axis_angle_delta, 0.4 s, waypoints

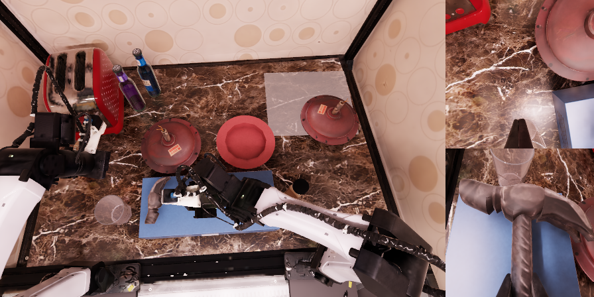R 189 60 124, 10 70 -70, 99 -2 13, 18. L 293 271 174, 35 -8 -93, -21 -98 0, 0. Camera 47 -44 800, 39 -1 -92, -6 -100 -2

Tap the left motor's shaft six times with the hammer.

right position: -0.5 0.1 -2.7; rotation: -0.41 0.80 0.44 3.3; gripper: 0.0
left position: 0.0 0.0 0.0
